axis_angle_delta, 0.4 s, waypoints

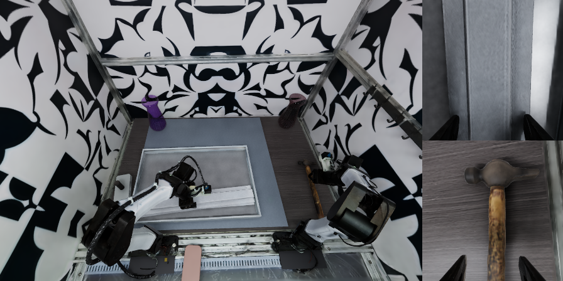R 267 -463 64, 45 5 -89, -10 -99 -10, 52. L 183 142 39, 2 -34 -94, -100 -7 0, 64. Camera -101 72 880, 60 -2 -80, -3 -100 0

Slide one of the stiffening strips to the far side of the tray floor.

right position: 0.0 0.0 0.0; gripper: 5.2
left position: 0.0 0.0 0.6; rotation: -0.43 -0.38 0.82 0.1; gripper: 3.0
